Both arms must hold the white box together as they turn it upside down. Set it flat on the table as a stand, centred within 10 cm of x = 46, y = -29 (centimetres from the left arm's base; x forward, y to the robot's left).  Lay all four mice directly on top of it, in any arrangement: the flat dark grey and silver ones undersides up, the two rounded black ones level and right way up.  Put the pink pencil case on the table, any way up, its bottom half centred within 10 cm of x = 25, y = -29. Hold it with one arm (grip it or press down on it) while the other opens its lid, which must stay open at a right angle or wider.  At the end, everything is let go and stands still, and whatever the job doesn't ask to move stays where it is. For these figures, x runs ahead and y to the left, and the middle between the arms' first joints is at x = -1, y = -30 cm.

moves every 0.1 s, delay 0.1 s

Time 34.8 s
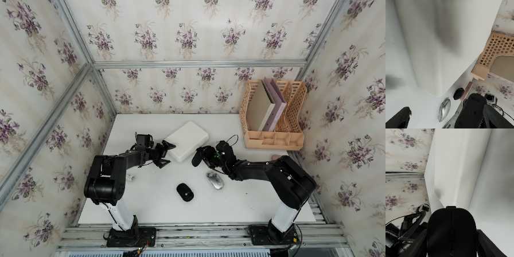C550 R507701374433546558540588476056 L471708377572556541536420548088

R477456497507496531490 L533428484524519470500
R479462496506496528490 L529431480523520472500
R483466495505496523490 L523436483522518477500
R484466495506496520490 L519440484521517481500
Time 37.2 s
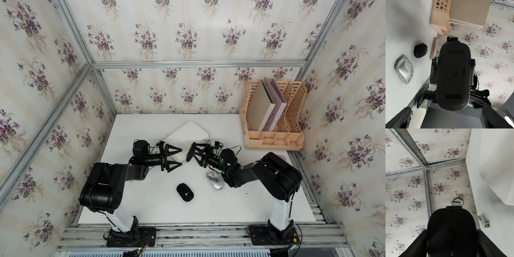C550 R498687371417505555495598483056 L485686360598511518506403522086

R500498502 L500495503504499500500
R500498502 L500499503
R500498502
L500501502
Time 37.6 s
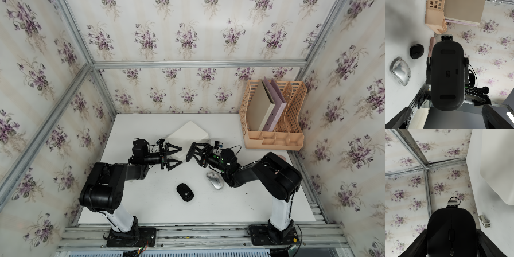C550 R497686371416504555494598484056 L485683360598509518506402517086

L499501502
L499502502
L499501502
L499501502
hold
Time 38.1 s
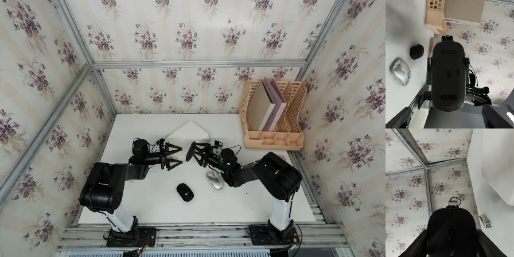C550 R497686372416504555494599484056 L485683360598509518506402517086

hold
hold
hold
hold
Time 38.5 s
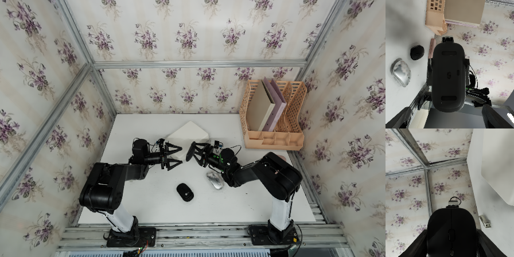C550 R497686372416504555494599484056 L485684361598509519506402518086

hold
hold
L508501501
L516501502
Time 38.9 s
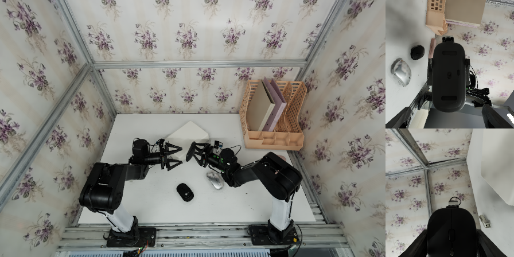C550 R497686372416504555494598484056 L485684361598509519506402518086

L526502505
L531503508
L527505511
L522506511498498499500
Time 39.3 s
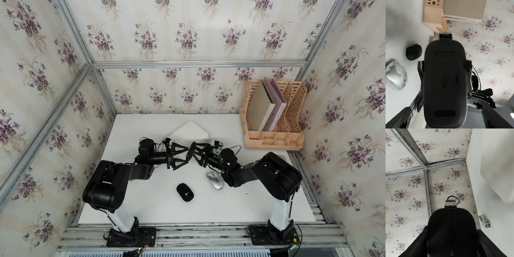C550 R497686372416505555494598483056 L494683360598510516507401516086

L511505509498497499500
L504504508498497499500
L500504506
L500505504
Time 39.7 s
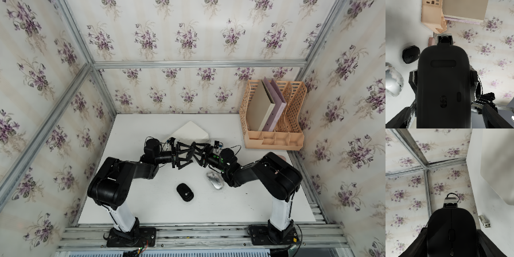C550 R497686372416505555494598483056 L498683362598509517507402516086

L500505503
L500506503
L500505502499500500460
L500503501499500500460
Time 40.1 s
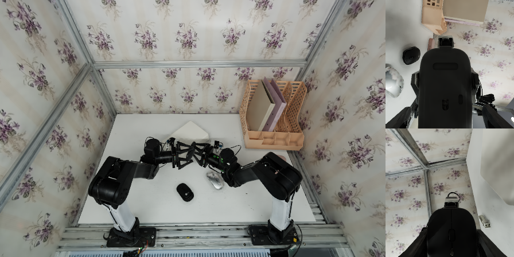C550 R497686372416505555495598484056 L498684362598509518506402517076

L500500501500500500473
L500501500500500500485
L500501500500500500485
L500501500500500500485
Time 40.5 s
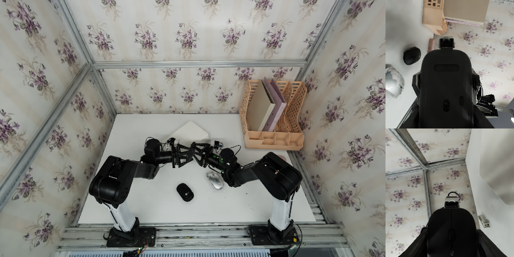C550 R497686372416505555495598483056 L498685363598509518506402517056

R500498500500501501529
R500498500500501501529
R500498500500500501520
hold
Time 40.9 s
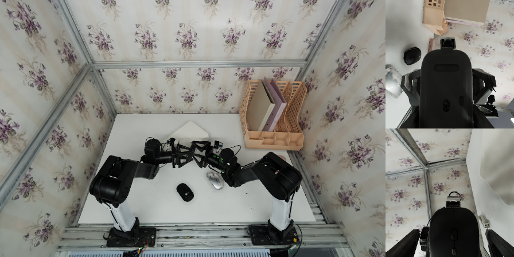C550 R497686372416505555495599484084 L498685363598509518506402518056

hold
hold
R510500493 L492498498
R519500487 L484498497
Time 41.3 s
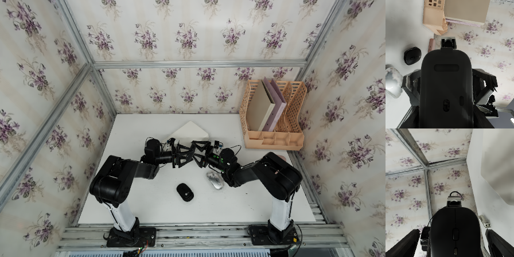C550 R497686372416504555494599484084 L498685363598509518506402518056

R529503479500501494500 L482501509504496504490
R535504477501502489500 L485503518508493509490
R527507482503501484500 L495506527512492514490
R518516488503501479500 L501506535515490518490
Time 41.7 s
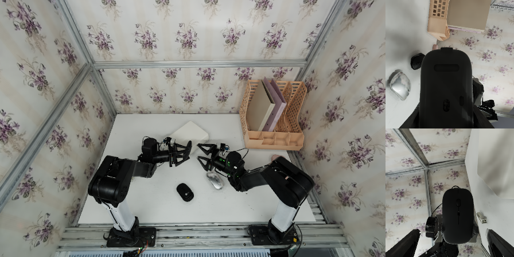C550 R505684366418506556497599485084 L494687367596513524510402516056

R512528492501500474500 L502509537516490521490
R512536492499500471500 L502516534514490523490
R512535491499500470500 L501523528512491526490
R513532492500500470500 L499527526510492527490
